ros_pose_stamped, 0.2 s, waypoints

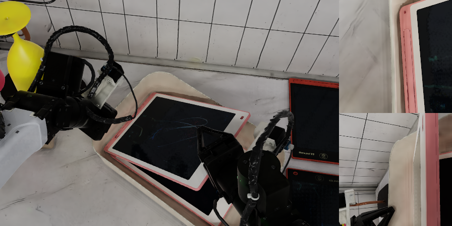R 465 -12 156, 79 49 -37, -19 -38 -90, 46. L 538 199 76, 48 -32 -82, -51 -86 4, 3. Camera 160 24 766, 50 6 -86, 13 -99 1
right_pose: {position: {x: 0.4647, y: -0.0125, z: 0.1563}, orientation: {x: -0.765, y: 0.319, z: -0.326, w: 0.454}}
right_gripper: {position: 0.0463}
left_pose: {position: {x: 0.5380, y: 0.1988, z: 0.0764}, orientation: {x: 0.921, y: -0.248, z: 0.285, w: 0.099}}
left_gripper: {position: 0.0026}

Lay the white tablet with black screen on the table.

right_pose: {position: {x: 0.4634, y: -0.0173, z: 0.1439}, orientation: {x: -0.773, y: 0.324, z: -0.322, w: 0.440}}
right_gripper: {position: 0.0460}
left_pose: {position: {x: 0.5419, y: 0.2100, z: 0.0765}, orientation: {x: 0.925, y: -0.237, z: 0.286, w: 0.076}}
left_gripper: {position: 0.0000}
